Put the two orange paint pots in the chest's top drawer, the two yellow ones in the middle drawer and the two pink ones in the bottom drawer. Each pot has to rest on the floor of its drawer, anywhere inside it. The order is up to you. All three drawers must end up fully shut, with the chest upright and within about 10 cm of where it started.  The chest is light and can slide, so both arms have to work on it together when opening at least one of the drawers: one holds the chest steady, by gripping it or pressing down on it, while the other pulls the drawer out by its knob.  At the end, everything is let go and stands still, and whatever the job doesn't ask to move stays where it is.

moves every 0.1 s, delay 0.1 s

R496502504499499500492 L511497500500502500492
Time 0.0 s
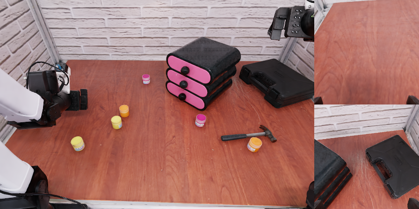C543 R588556376506560580599507488089 L420614381487547587599512508089

R492504507498498500492 L521494500500504499492
R486506512497496500484 L533491500500507499484
R481505516497495500484 L539485500502508498484
R479500518498494500484 L540482500502508498484
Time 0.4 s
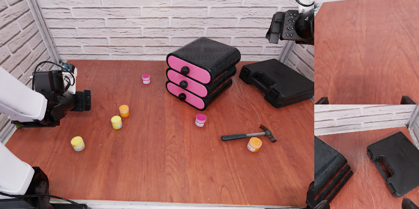C543 R586560378504563577599506489072 L428614381493549587599512501072

R479497519499493500487 L539482500502508498490
R479496518499493500492 L538482501502508498494
R478498518498492500500 L539480503502509497500
R477499518498492499500 L540477505503509497500
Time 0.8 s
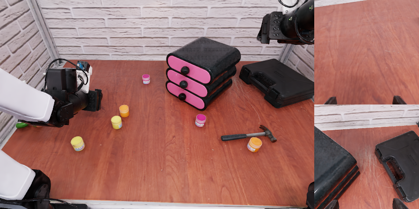C543 R580563383500567575600506495056 L441611380504549587599512489058

R477500518497491499500 L541475505503509497500
R477500518497491499500 L541475504503510497500
R477500518497491499500 L540476504502510496500
R477501517497490499500 L540477504502510496500
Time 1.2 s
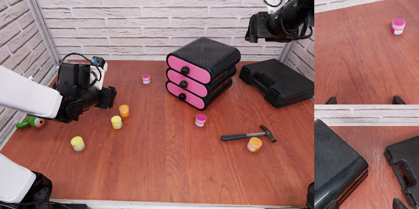C543 R574565389495570571600505502056 L455608380515549586597510477058

R476502517496490499500 L542476503502511496500
R476502517496490499500 L544477502502512496500
R476502517496491499500 L545478502501512496500
R480501512497492499500 L545479502501512496500
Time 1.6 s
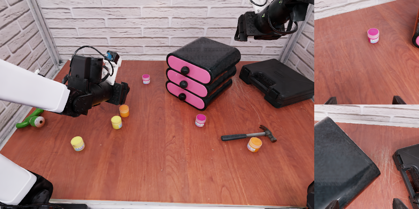C543 R568567395490574567599504510056 L468603380526548584594509466058

R484500508498494499500 L546481502500513496500
R488499505499495499500 L545484501499513496500
R489497505500496499500 L546485500499513497500
R490497506500496499500 L546484500499513497500
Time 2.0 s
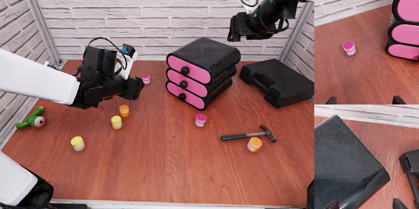C543 R564569397488576564599504514056 L482598380538547580589507454058

R490497506500496500500 L547483500499512497500
R490497507500496500500 L546483500499512497500
R490498506500496500500 L546483499499512497500
R491497505500497500500 L532488499499509497500
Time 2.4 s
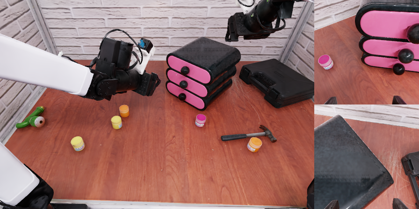C543 R563570399487576563599504516056 L496594380548547574582506443058

R490497505500497500500 L527490499499507498500
R490497505500497499500 L524491499499506498500
R490497506500496499500 L524490500500506498500
R490498506499496499500 L522488500500505497500
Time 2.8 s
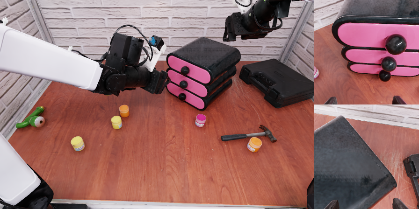C543 R561570400486577562598504518056 L504593380553547570578504438058

R490499506499496500500 L518489501500504498500
R490499506500497500500 L518490501500504498500
R489499505500497500500 L518490501500504498500
R489498506500496500500 L518490500500504498500
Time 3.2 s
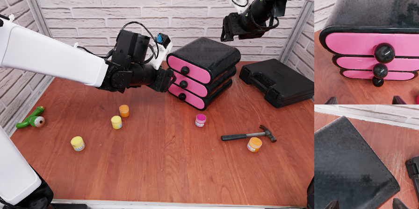C543 R560571401485578561598503519056 L508592380556547568576504435058

R491497505500497500500 L514491500500503498500
R492497505 L514491500500503498500
R491498504500497500500 L513491500500503498500
R491498504500497500500 L514491500500503498500
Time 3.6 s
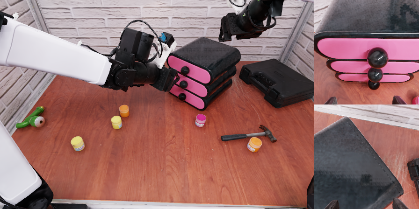C543 R559571402485578561598504520056 L510591380557548567575504434058

R492498503 L515490500500503497500
R493497502 L515491500500503497500
R494496502 L514491500500503497500
R494496502 L511492500500503498500
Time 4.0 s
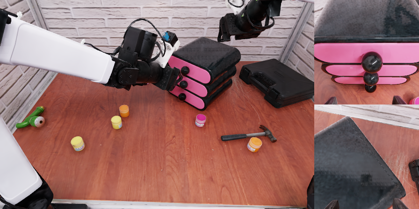C543 R558572403484578560598504521056 L513590379558548566574504432058

R494496502 L509491501500502498500
R495497502 L508491501501502498500
R497499501 L508492501501502498500
L508493500
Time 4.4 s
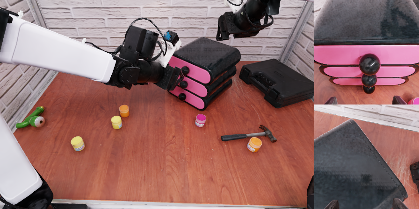C543 R557571403483578560597504523056 L514590379559548565573503432058

L508493500
L506493501
L504494501
L502497501
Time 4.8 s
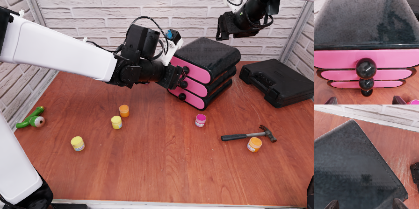C543 R557571403483578560597504523056 L515589380560547565572503431058

hold
hold
hold
hold
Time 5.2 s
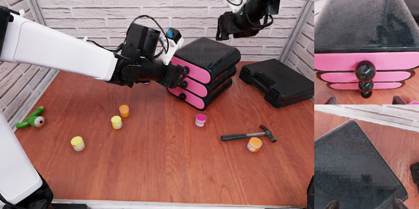C543 R557571403483578560597504523056 L516588380561546565572503431058

hold
R497509502 L504503504
R495519503 L508506508
R494525504 L509507510
R496529504 L508504509
R498521505 L507499508501499498500
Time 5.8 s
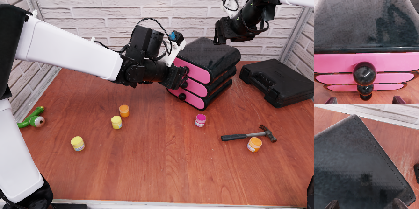C543 R555576403483579559597504524056 L518592381560548564572502430058

R499514505 L507496508502499497500
R499510504 L507496509502499498500
R499509503 L507497509502499498500
R499509502 L507498509502499498500
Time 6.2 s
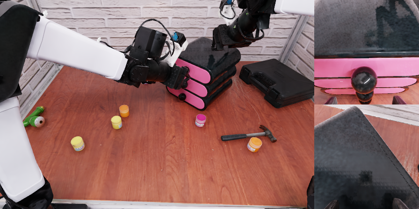C543 R555580404482579559597503524056 L520593383560548563572502430058

R500509502 L506498508502499498500
R500511502 L506498508502499499500
R500513501 L506497509503499499500
R500513501 L506497509503499499500
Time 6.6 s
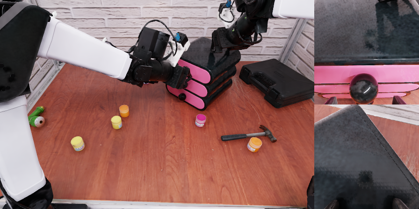C543 R554582405482578560597503524056 L521594385560548563572501430058

R501516499 L506498509502498499500
R502517497 L504498508
R502520495497501499500 L504497508502498499500
R503523493496501498500 L503498507
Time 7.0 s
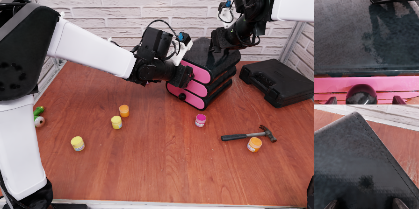C543 R554582407481575563597504525056 L524594387561548563572501430058

R503525492495501498500 L503498507
R504525490494501498500 L501498506
R504525488492501497500 L500497505
R505524487492502497500 L499497504
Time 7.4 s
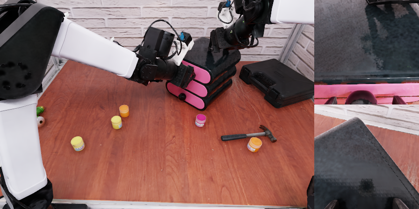C543 R553582408480573565597504525056 L525594388561548563572501430058

R505525487491502497500 L499497504
R505525487491501497500 L499497504
R505525487491501497500 L499497503
R505524487492501497500 L500498503
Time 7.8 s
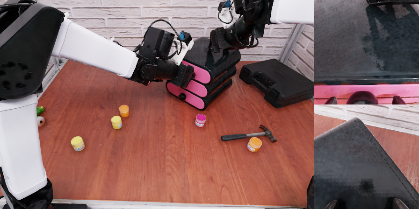C543 R553582408480573566597504525056 L524594388560548564572501431058

R505524487492501497500 L500498502
R505524487491501497500
R505524487491501497500
R505524487491501497500
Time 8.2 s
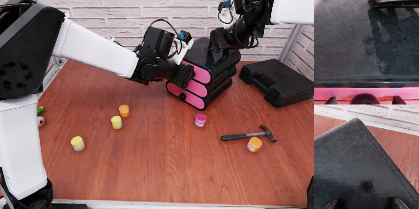C543 R553582408480573566597504525056 L524594389560547565573502431058

R505524487491501497500 L500500500500501500492
R505524487491501497500 L500500500500501500492
R505524487491501497500 L500500500500501500484
R505524487491501497500 L500500500500500500484
R505524487491501497500 L500500500500500500484
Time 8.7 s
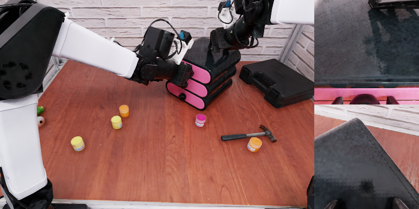C543 R553582408480573566597504525056 L524593389560546565573502431041

R505524487491501497500 L499500500500500500484
R505524487491501497500 L500500500500500500484
R505524487491501497500 L500500500500500500484
R505524487491501497500 L499500500500500500492
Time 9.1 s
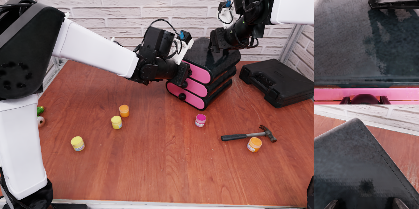C543 R553582408480572566597504525056 L524593389560546565573502431030

R505524487491501497500 L499500500500500500492
R505524487491501497500 L493499492500500500492
R505524487491501497500 L486497484
R505524487491501497500 L477498474
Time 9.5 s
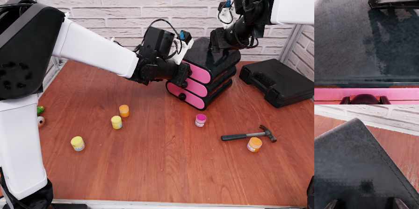C543 R553582408480572566597504525056 L524593388560546565573502431030

R505524487491501497500 L469498466
R505524487491501497500 L467497463
R505524487491501497500 L468497463
R505524487491501497500 L478497473
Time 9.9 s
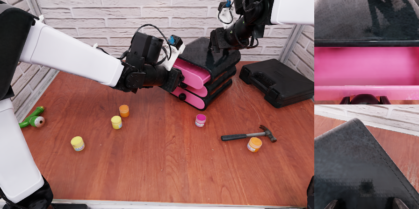C543 R553582408480572566597504525056 L516593379560546565573502432030

R505524487491501497500 L482497478
R505524487491501497500 L484497480
R505524487491501497500 L484497480
R505524487491501497500 L485497482
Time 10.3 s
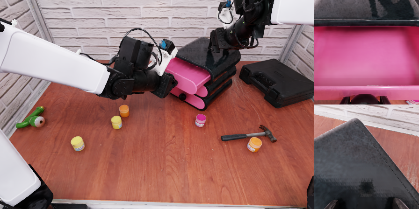C543 R553582408480572566597504525056 L511593374560547565573502432030

R505524487491501497500 L488497485
R505524487491501497500 L488498486
R505524487491501497500 L488498486
R505524487491501497500 L488499486
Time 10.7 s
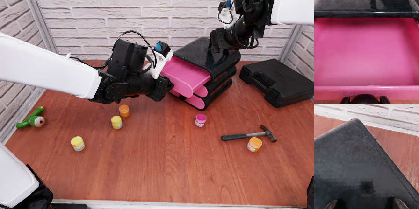C543 R553582408480572566597504525056 L508594370560547565573502432030

R505524487491501497500 L488499486
R505524487491501497500 L489499487
R505524488491501497500 L490499488
R505524488491501497500 L490500489
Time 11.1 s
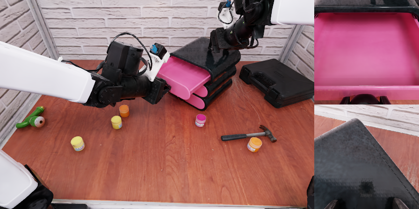C543 R553582408480572566597504525056 L505594368560547565573502432030

R505524487491501497500 L490501488
R505524487491501497500 L490501489
R505524487491501497500 L492501491
R505524487491501497500 L494500493
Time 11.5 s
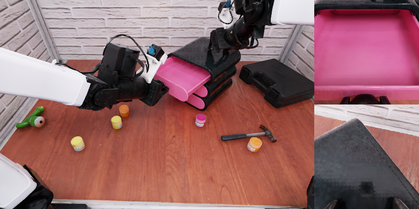C543 R553582408480572566597504525056 L504594366560546566573502432030

R505524487490501497500 L495500494
R505524487490501497500 L495500494
R505524488491501497500 L496501495
R505523489491501497500 L498500497
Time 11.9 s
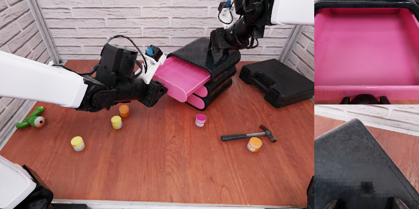C543 R553582408480572566597504525056 L503594365560546565573502432030

R505523489491501497500 L499500498
R505523488491501497500
R505523489491501497500
R505523489491501497500
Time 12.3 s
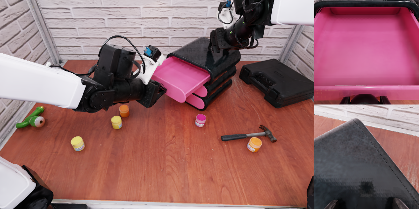C543 R553582408480572566597504525056 L502594365560546565573502432030

R505523489491501497500
R505511489491501497500 L501500499500501500526
R505500488491501497500 L501500499500501500526
R505491487491501497500 L500501500500500500517
R504484488494501498500 L499502502
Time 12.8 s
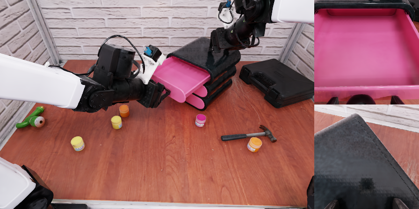C543 R554582406481575563597504524056 L503593364562546564571501430055

R503477486497501498500 L493502497499498502500
R502469485500501499500 L489502493498497503500
R503468484502501500500 L482502487497496505500
R504467483503502501500 L478503484495495506500
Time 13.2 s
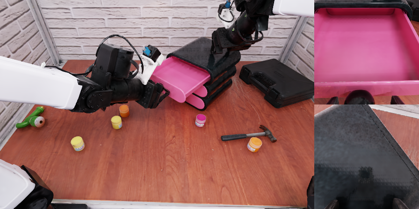C543 R554582401483582555597504524056 L502592363562546563571501430055

R508469476504502501500 L474508482493494508500
R511474469504502501500 L472512482491494509500
R513483462503502501500 L472517484490494509500
R514488462502503501500 L472520487489494509500
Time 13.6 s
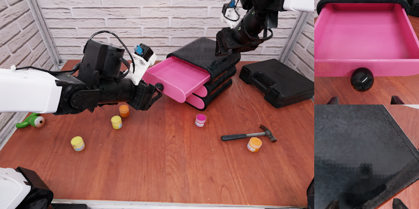C543 R556580391484584552597503524056 L496590357559550564573502432055

R514492465502503501500 L475522491490494509500
R513495467502503501500 L478521494491495508500
R513498467502503501500 L478522498491495508500
R514500468502503501500 L476523501490495509500
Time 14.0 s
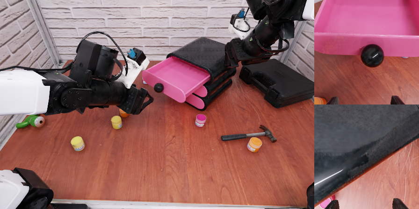C543 R560584377486587547597503523056 L489593355553558562576501435055

R513501470502503501500 L475523505489495510500
R513503471502503501500 L476523507488496510500
R513506472501503500500 L479521511487496511500
R514508473501504500500 L480517514487497510500
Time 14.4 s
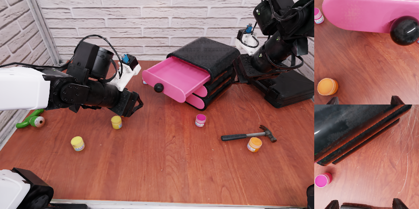C543 R563590365487590542597503522056 L480600357544568559580502439055

R514509474501504501500 L482515515487497510500
R514510474501504501500 L481515514487498510500
R513511474502503501500 L486513509489499508500
R512511474502503501500 L490511505491499506500
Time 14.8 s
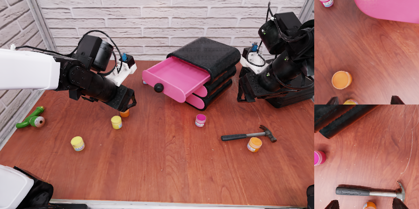C543 R567597353489593536598503521056 L474604362535578553582502443055

R512511474502503501500 L493509502493500505500
R512510476502504501500 L494507503494500504500
R512508478502504501500 L494506504494499504500
R511506480502504501500 L494506505494499503500
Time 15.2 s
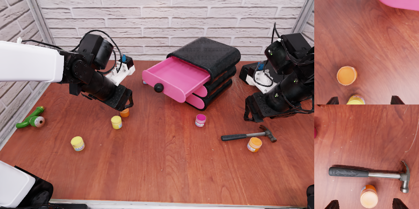C543 R570605341490594532598503520056 L472606363531582548582502443055

R508500490503503501500 L496505504495499503500
R506497495504503501500 L495505504496499503500
R504496499504503502500 L495505504495500503500
R505497497504503502500 L494505506495499503500
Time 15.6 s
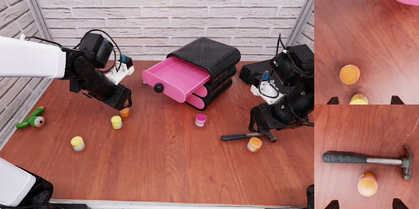C543 R572608335491595530598503520056 L471607364530584546583502444055

R505497497504503501500 L494506506495499504500
R504497496504503501500 L494506505495499504500
R504498496504502501500 L493507505495499504500
R504498497504502501500 L493506505495499504500
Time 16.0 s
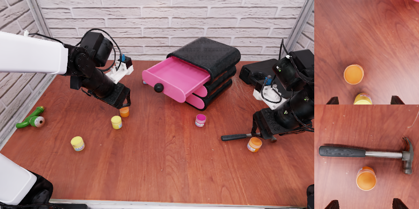C543 R573609332492595529598503519056 L469608365528585544583502444055

R504497498504502501500 L493506505495499503500
R503496500504502501500 L494505504495499503500
R503496500504502502500 L494505504495499503500
R504496499504502502500 L495506504495499503500
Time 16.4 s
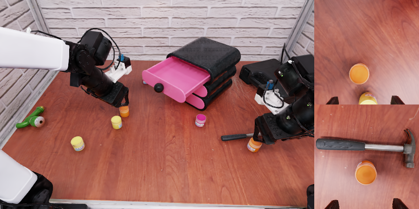C543 R574611329492596528598503519056 L467609367526587542583502445055

R503496499504502502500 L495506503496500503500
R502495502504502501500 L496505502496500503500
R500494504504501501500 L497504501497500502500
R500494505504501502500 L499504501497500502500
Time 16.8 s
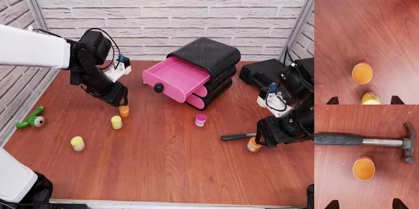C543 R575611328492596527598503517056 L466610367525588541583502445055

R500494506505502502500 L499504501497499502500
R500494506505502502500 L499504501497499502500
R500494506504501501500 L499503501
R499495506503501501500 L498502500
